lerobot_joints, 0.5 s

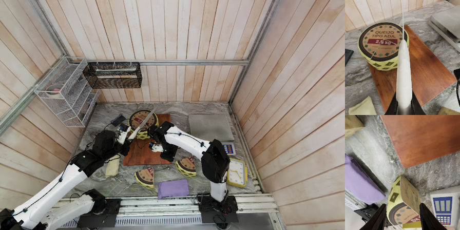R joints 50 108 93 -83 5 -20, 213 -70 128, -4 -16 -99, 94 -33 1, 44. L joints -31 54 46 -27 -3 -1, 272 150 215, 71 -39 -58, -48 -88 0, 16. Camera -114 -66 890, 63 -2 -77, -2 -100 0
{"right_j1.pos": 50.2, "right_j2.pos": 107.6, "right_j3.pos": 92.9, "right_j4.pos": -83.2, "right_j5.pos": 4.6, "right_j6.pos": -19.9, "right_grip.pos": 47, "left_j1.pos": -31.0, "left_j2.pos": 54.0, "left_j3.pos": 45.8, "left_j4.pos": -27.2, "left_j5.pos": -2.6, "left_j6.pos": -1.3, "left_grip.pos": 16}

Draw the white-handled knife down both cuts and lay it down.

{"right_j1.pos": 50.5, "right_j2.pos": 109.6, "right_j3.pos": 93.2, "right_j4.pos": -86.7, "right_j5.pos": 5.1, "right_j6.pos": -18.3, "right_grip.pos": 46, "left_j1.pos": -31.0, "left_j2.pos": 54.0, "left_j3.pos": 45.8, "left_j4.pos": -27.2, "left_j5.pos": -2.6, "left_j6.pos": -1.3, "left_grip.pos": 0}
